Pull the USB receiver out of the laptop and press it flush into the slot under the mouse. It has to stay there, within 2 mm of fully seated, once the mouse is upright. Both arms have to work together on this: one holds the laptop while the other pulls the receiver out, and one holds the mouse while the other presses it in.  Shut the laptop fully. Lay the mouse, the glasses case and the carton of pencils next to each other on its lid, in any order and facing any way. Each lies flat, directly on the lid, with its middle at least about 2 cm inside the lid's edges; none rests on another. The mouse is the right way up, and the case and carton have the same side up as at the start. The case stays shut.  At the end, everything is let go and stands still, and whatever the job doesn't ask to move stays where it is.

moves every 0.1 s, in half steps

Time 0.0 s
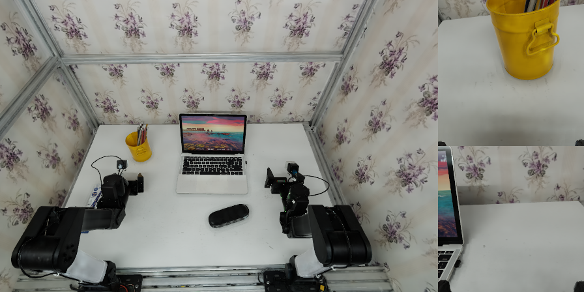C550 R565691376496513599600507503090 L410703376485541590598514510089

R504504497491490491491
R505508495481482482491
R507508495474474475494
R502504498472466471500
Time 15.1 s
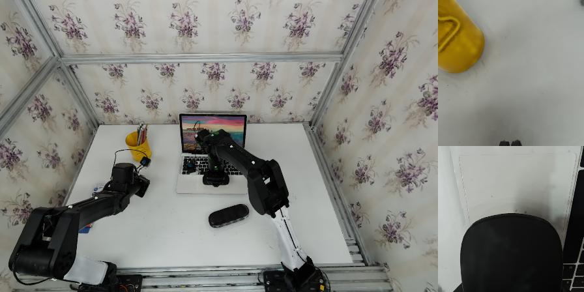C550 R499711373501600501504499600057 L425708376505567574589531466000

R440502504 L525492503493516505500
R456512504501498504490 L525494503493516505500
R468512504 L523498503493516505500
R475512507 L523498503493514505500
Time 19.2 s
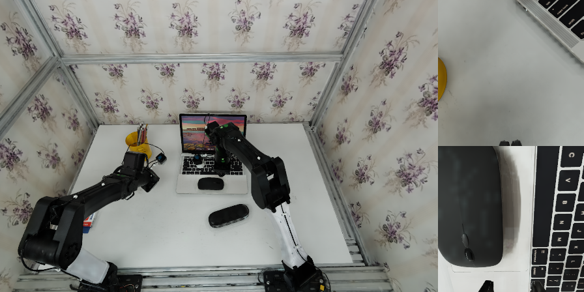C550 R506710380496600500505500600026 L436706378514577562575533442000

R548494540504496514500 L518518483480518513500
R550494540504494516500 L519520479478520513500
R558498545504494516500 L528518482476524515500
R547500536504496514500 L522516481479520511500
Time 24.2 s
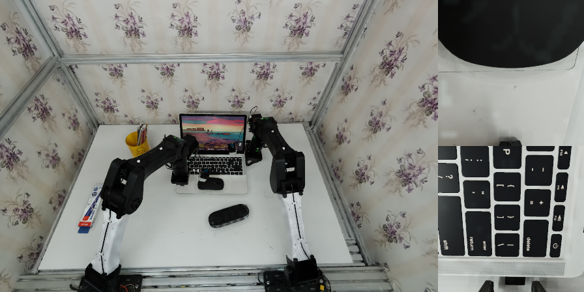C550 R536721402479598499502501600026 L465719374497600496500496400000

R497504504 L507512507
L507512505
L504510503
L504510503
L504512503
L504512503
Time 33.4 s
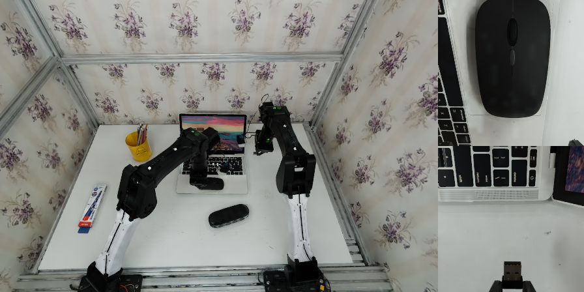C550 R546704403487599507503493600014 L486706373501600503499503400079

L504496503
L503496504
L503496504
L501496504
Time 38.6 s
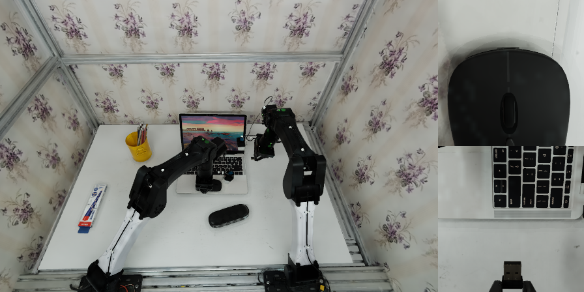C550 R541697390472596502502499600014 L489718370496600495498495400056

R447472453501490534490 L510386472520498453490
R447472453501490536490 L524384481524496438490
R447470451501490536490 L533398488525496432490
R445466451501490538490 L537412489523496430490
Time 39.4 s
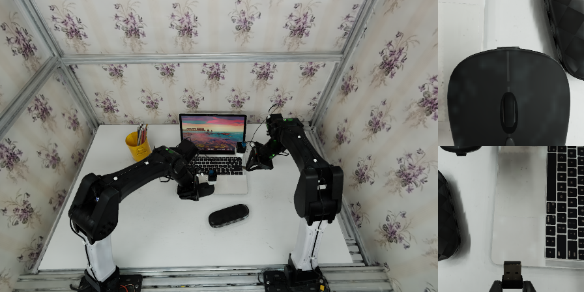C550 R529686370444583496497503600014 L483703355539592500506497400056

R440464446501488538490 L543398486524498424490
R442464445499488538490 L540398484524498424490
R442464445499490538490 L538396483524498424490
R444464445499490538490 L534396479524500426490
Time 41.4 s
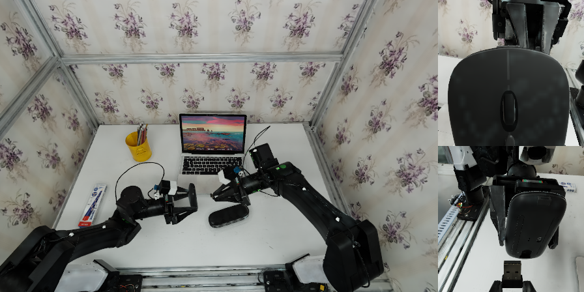C550 R499665330408535481481504598014 L485674333598503519520489403056

R471502508 L497430476526500470490
R473504508 L497432476527498472490
R475504507 L497434476525498472490
R477504507 L495436478523498475490
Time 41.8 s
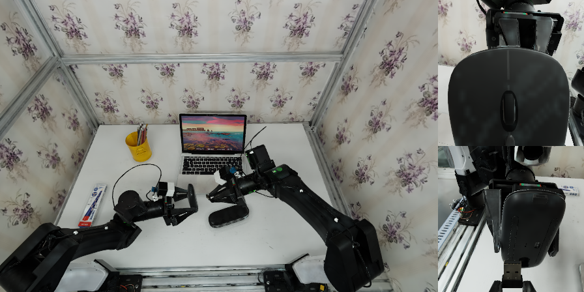C550 R496665329408534480481505598014 L485673332598497519519489402056

R481506511 L494440483523498477490
R487506512506502501490 L494446485522498481490
R490506513 L496448484522498483490
R491506511 L496450484522498483490
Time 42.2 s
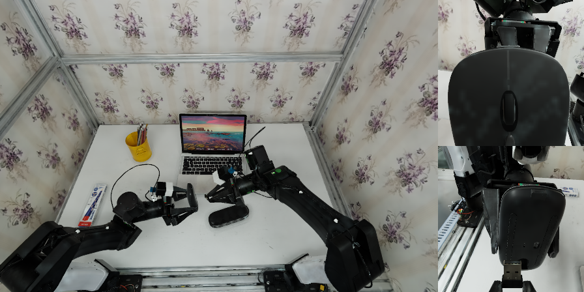C550 R495665329408533481481505598014 L485671332598493519519489402056

R491506511 L496452484522498485490
R491506509 L494456485520498485490
R493506509 L494460489517498488490
R495506507 L495466491515498490490
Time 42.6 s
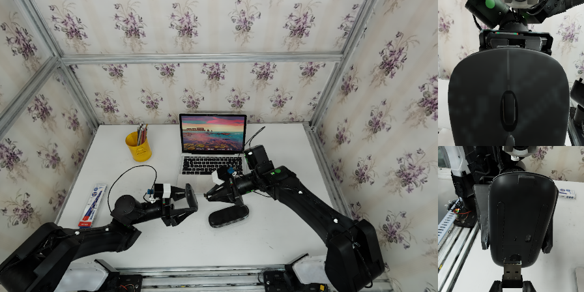C550 R494665330407533482481502598014 L485668331597489520519493402056

R497508504 L497476494511498492490
R498508502 L500488498506500497490
R498508502
R498506502
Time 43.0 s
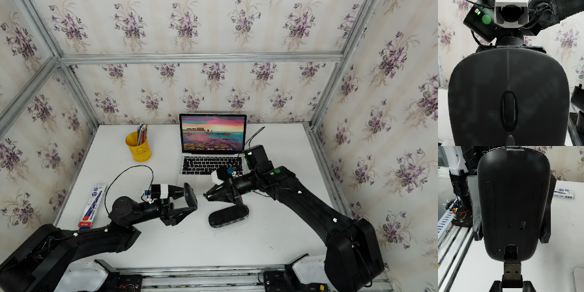C550 R494666331407533482482502598014 L485665330597485520519497402056

R500504500
hold
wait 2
R500506498497500504490
R498512498495500511490
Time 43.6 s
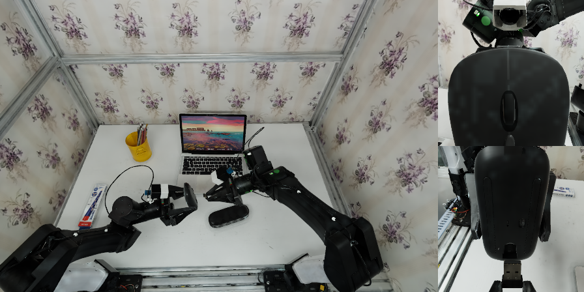C550 R494667331408534482482503598014 L485665330597485520519497402056

R497516496494500515490
R496508497495500521490
R494498501497500525490
R494492501500500526490
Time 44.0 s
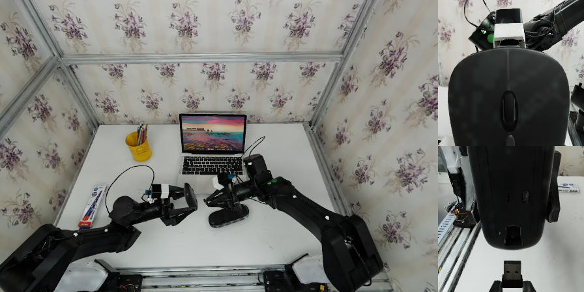C550 R494674330406528482484509598014 L485665330597486520520496402056

R490480501505498524490
R484474502507498519490
R484470502508498515490
R481476496505496509490
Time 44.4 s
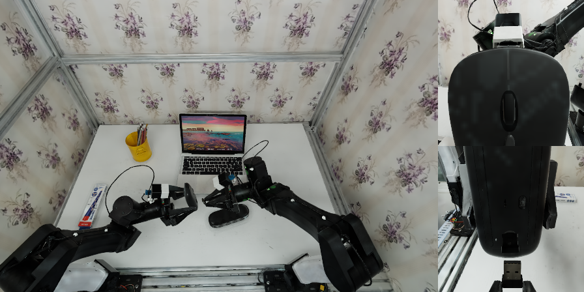C550 R492673330404522483484507598014 L485665330597486520519496402056

R483484496503496506490
R484488498503498506490
R488492502
R495494505
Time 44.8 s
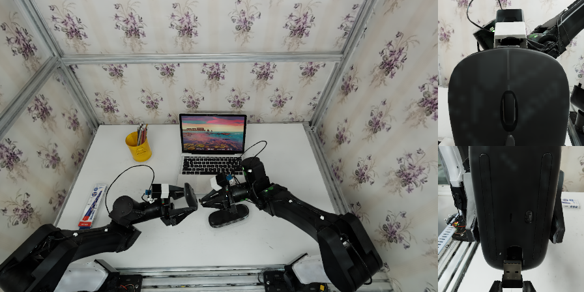C550 R490672329404520481482506598014 L485665330597486519519496402056

R499496504
R499496504
R499498504
R499498504
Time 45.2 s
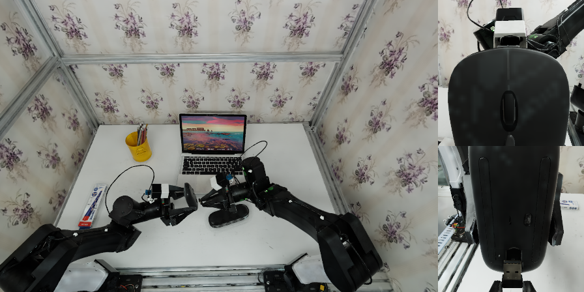C550 R489672329404520481482506598014 L485665330597486519519496402056

hold
hold
hold
hold
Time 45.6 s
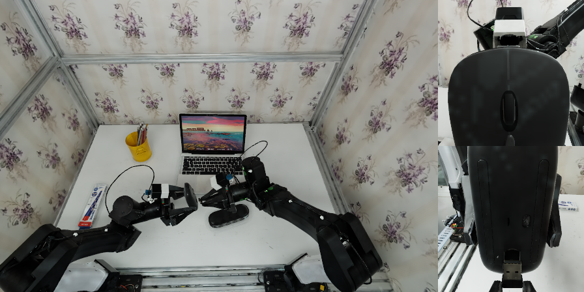C550 R489671329404519482482505598014 L485665330597486519519496402056

hold
R498502500
R496502499
R496502499
R494500497
R494500497
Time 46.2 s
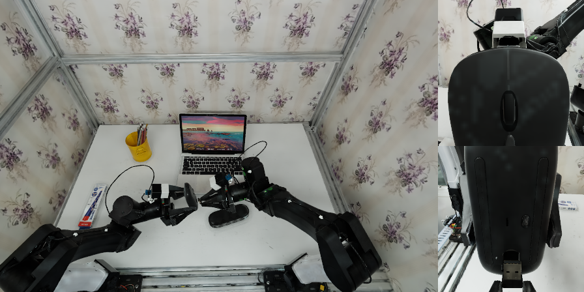C550 R489672329404519482483505598014 L485665330597486519519496402056

R492500497
R492502499
R492502499
R492502499
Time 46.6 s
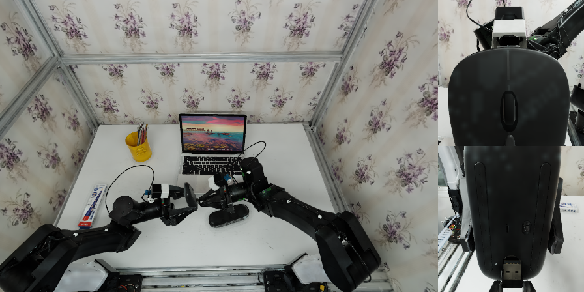C550 R488671329404519482482504598014 L485665330597486519519496402056

R492504497
R492504499
R492504499
R492506499
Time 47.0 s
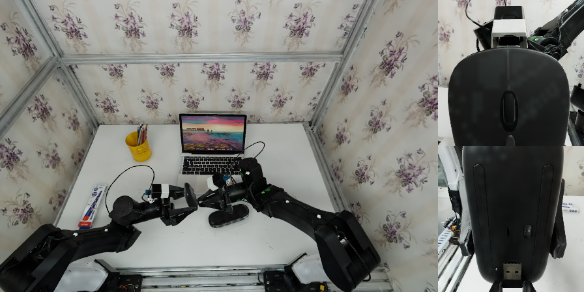C550 R487672329404519481482505598014 L485665330597486519519496402056

R490506499
R492504499
R494504499
R496504499
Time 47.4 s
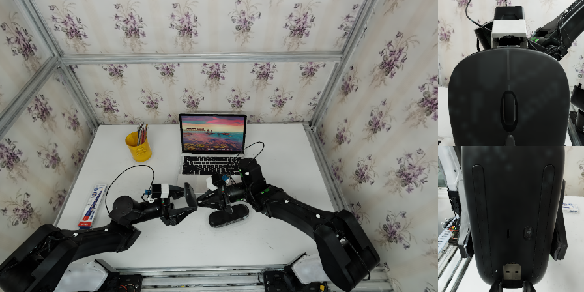C550 R486672329404519481482505598014 L485665330597486519519496402056

R496504499
R496504499
R496504499
R496504497
R496504497
R496504497500498498514
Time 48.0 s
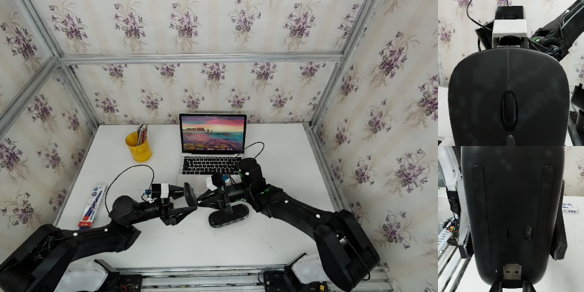C550 R486672329403519482483505598014 L484665330597486520519496402056

R497504496500498498512
R497504496500498498510
R497502492
R497502492
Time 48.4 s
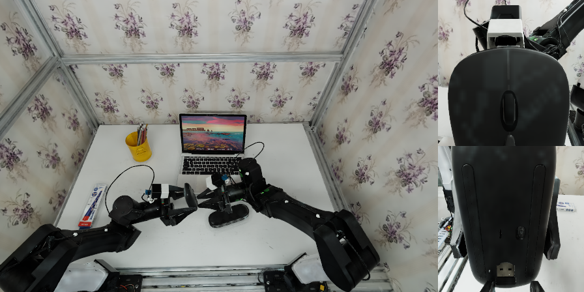C550 R486672330403519483484505599024 L485665330597486519518496402056

R497502492
R497502492
R497502492
R503496496
R508490497
R514488498
R520486501
R520482501
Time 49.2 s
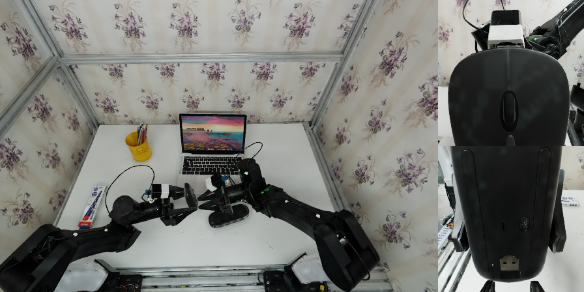C550 R486673329404522482484507598024 L485665330597486519518496402056

R514476502503496504500
R513470504505498507476
R511468507507498507476
R511468507507498507491
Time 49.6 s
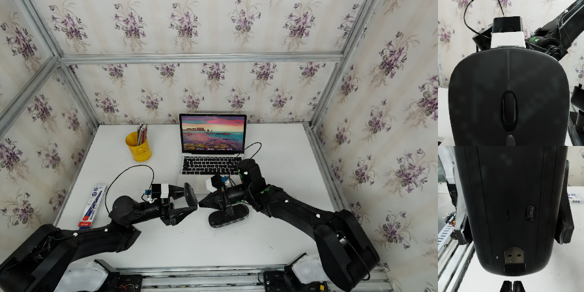C550 R487674328404523481483509598000 L485665330597485520519497402056

R511468507507498507500
R509470505507498507500
R506476499505498505500
R497488496
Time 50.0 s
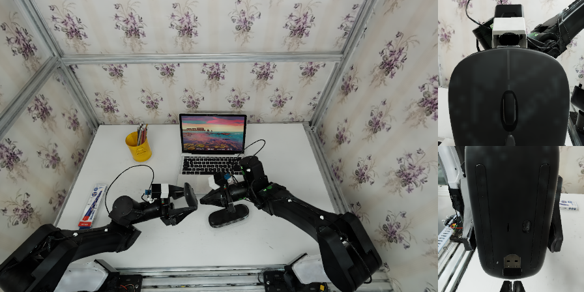C550 R488671329404520481482505598000 L485665330597485520519497402056

R492498497
R486504498
R480504499
R478506499
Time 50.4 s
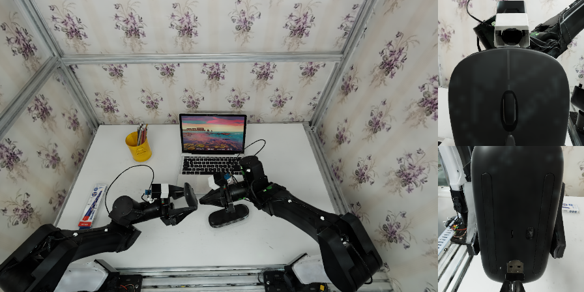C550 R488670329404520481481504598000 L485665330597485520519497402056

R476510501
R478512505
R481516507497506496500
R483518508497506496500
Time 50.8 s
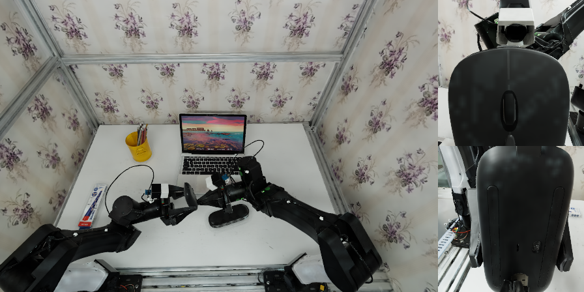C550 R486669328404519480480504598000 L485665330597485520519497402056

R485518508497506496500
R497516510497504496500
R506516511
R508516511
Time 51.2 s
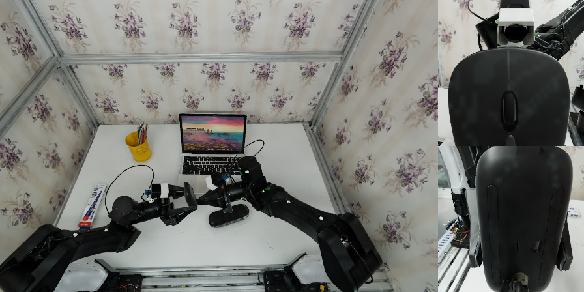C550 R486669328404519480481504598000 L485665330597485520520497402056

R513514508
R515510508
R517508506
R517504504
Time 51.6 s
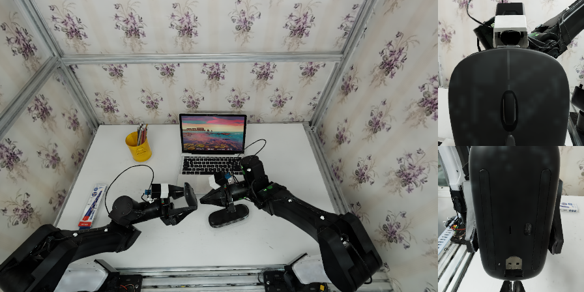C550 R489670329404520481482505598000 L485665330597485520520497402056

R517500504
R517498504
R510498501
R506502499
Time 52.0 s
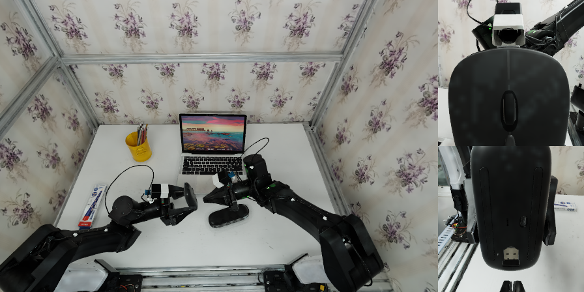C550 R491670330404520481482505598000 L485665330597485519519497402056

hold
hold
hold
hold
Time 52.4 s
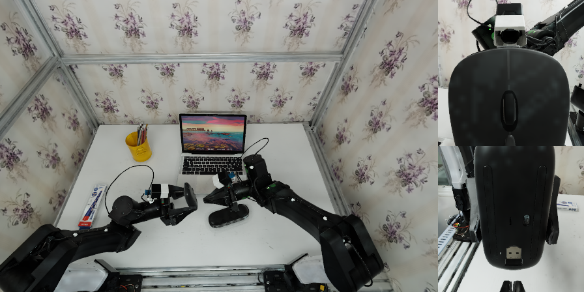C550 R491670329404520480481505598000 L485665330597485519519497402056

R521496505 L489512512489492510490
R542492511 L479522523478484517490
R557490531503504496540 L472528530471480524490
R560494540505504489540 L467534541467476527490
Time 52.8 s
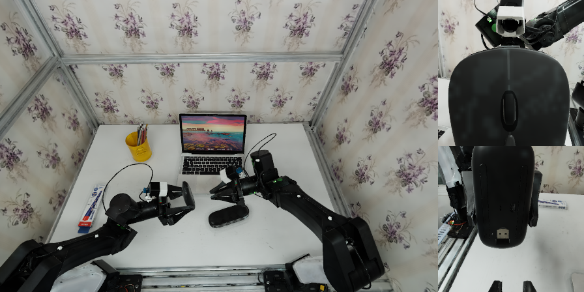C550 R497666335403520485485501599026 L482664331597492524523492403056

R549504534502500488540 L473544540467476527490
R538524541501504476540 L473556542462476529490
R530538546502508467540 L469560540460474532490
R521536538502508469524 L472546534469478524490
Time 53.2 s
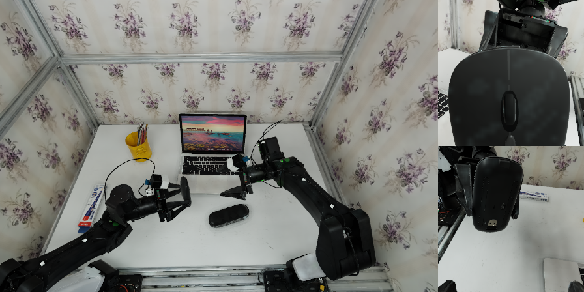C550 R503664344405528491489495599084 L479669336594508533534481408056

R523538549505512465508 L470544532469476526490
R527542563507516461500 L468546533467476527490
R524542557503514465500 L470536530473480524490
R527542565507516463500 L466536531473478524490
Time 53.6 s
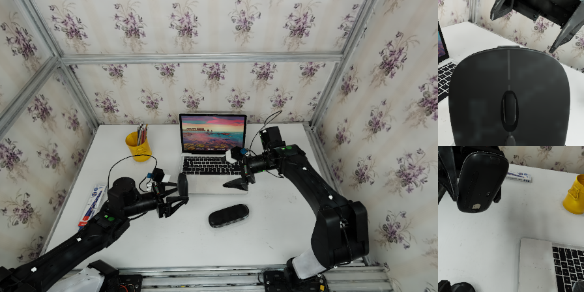C550 R506664353409541500494488599088 L475673340589524540545473415056

R529544569507518459500 L464540529469478526490
R524540559505516465500 L469534522475480522490
R527540567507518463500 L467536527473480524490
R532542572507520459500 L465546527470478528490
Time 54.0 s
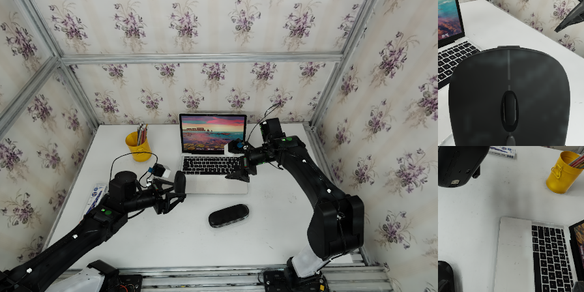C550 R508665361415552509499481598088 L472676343583535543554469421056

R527538563505518465500 L469538524473480524490
R530540571507520463500 L465538525473480526490
R534542574509520458500 L461542525469478526490
R527538567505518465500 L467536525475480524490
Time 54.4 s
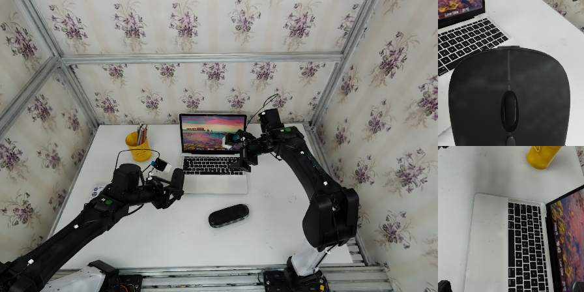C550 R511666372425563520503473596088 L469680347574550544564466431056

R530540571507518463500 L465538523473480524490
R532542574509520460500 L461540523469478526490
R527538563507518465500 L464534521475482522490
R529540569509520462500 L462536521473480524490
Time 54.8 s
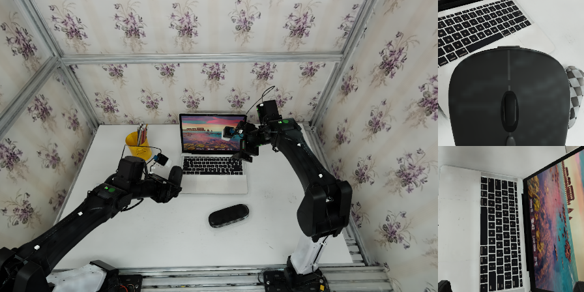C550 R516667384438572533507464593088 L465683351563564543574466442056

R532540574511520460500 L458540520469478526490
R523536566508516467500 L464532519473480524490
R523538569509518464500 L460534519471478524490
R524538573511518460500 L456538516467476527490
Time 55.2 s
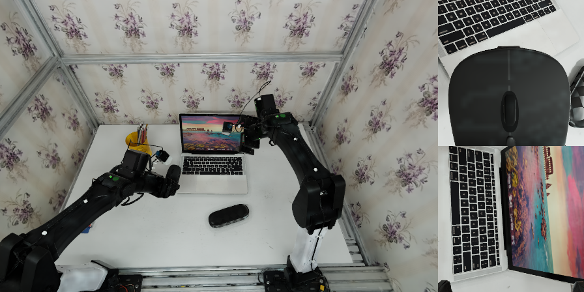C550 R520668395452576543509455589088 L461687355552575539582469451056

R519536564509516464500 L462534515471478522490
R522536570509518462500 L460538516469476524490
R528538575511520460500 L455540512465474527490
R523534564510516466500 L459532512471478522490
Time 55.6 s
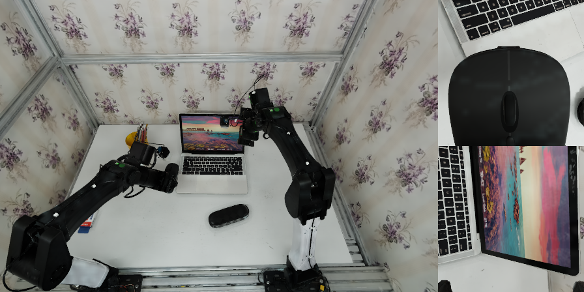C550 R523668406467578553509447584088 L458690359541585534588473462056

R525538567511518462500 L455536512469476524490
R526536575513520460500 L453538508465474527490
R519530566512516466500 L459534508469478522490
R521534568511518464500 L456536506469476524490
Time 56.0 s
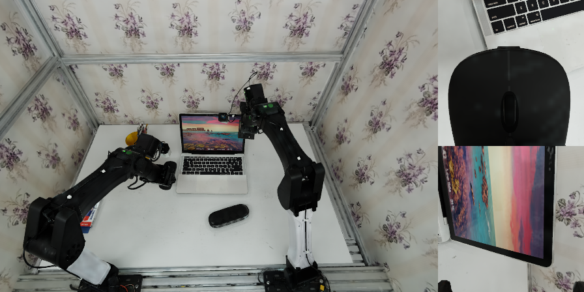C550 R527669416482577561507439579088 L454693363530592526594478473056

R525536563509518464500 L454536500467476525490
R521530566511518464500 L458532504469476524490
R514536543504514473500 L454534504465476527490
R509538519499510480500 L452536500465476527490
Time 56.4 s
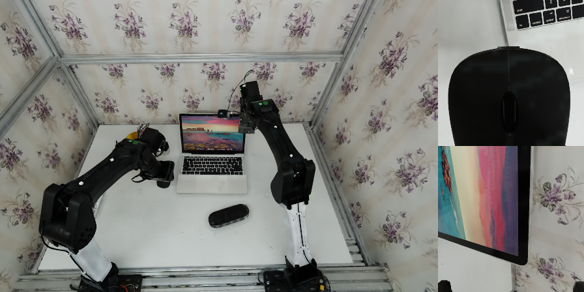C550 R529669424494574567504433574088 L452695366520596519597483481056

R503534506496506486500 L453534498465476527490
R499530506497504490500 L458530488472482520490
R495530505497504490500 L461526483474484520490
R495530505497504492500 L463522483476484517490
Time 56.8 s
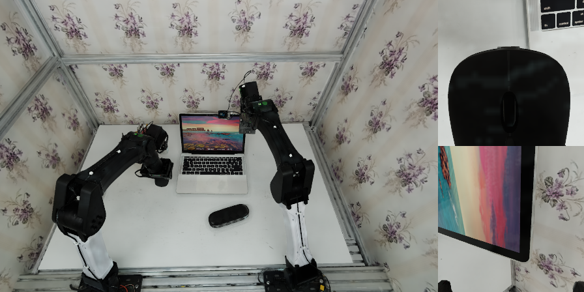C550 R530670425498575567503433575088 L448698369511599510599490490056

R495530505497502494500 L464522491476484517490
R497522504 L464524491476484519490
R501514504 L462526489474484520490
R503510504 L464524485474486520490
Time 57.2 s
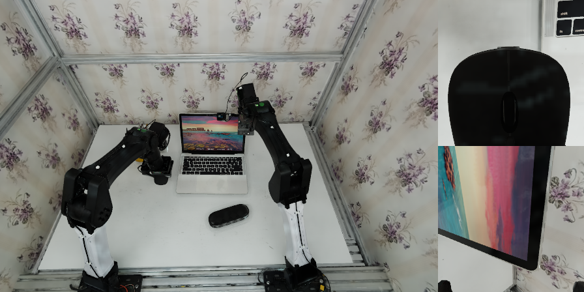C550 R530672425500575566502434575088 L447699371506600506600494494056

R501508504 L467520482478488515490
R500506502 L469516478482490513490
R500504502 L472514475485492510490
L475512477487492510490
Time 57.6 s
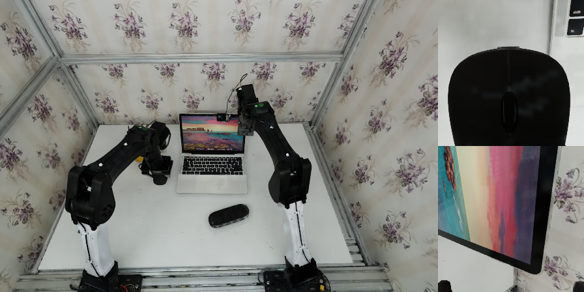C550 R530673425500575566502434575088 L446700371503600502600497497056

L477512479487492510490
L479512483489494508490
L486512486491496505490
L493508493494498503490
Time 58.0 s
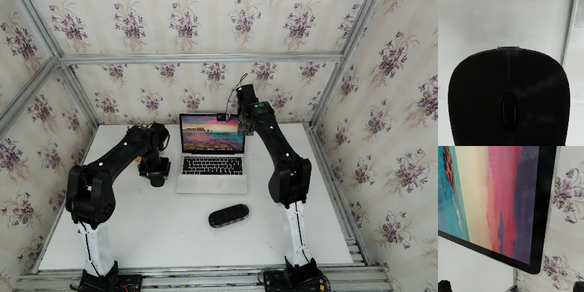C550 R530673425500575566502434575088 L443701369500600498600500500056

L497504496
hold
hold
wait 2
R500508518
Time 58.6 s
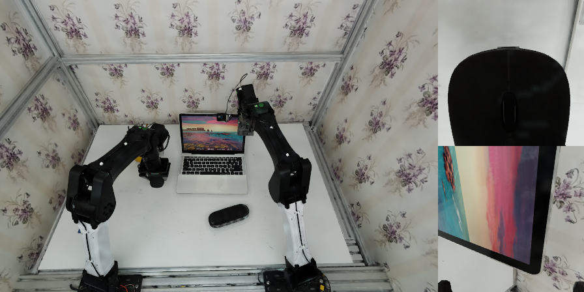C550 R530673425500575566502434575088 L443702369499600497600501500056

R501518538
R498532543
R502544532
R509544509
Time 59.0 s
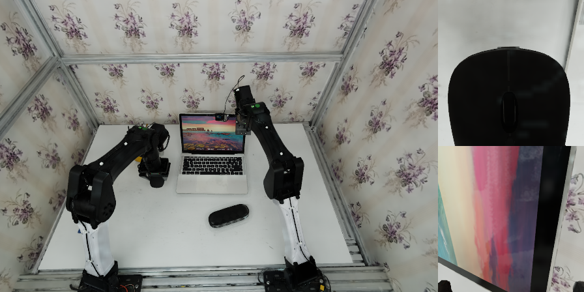C550 R528679431500575566502434575088 L443702369499600497600501500056

R508534501
R505528495
R503496494508498501500
R503476479
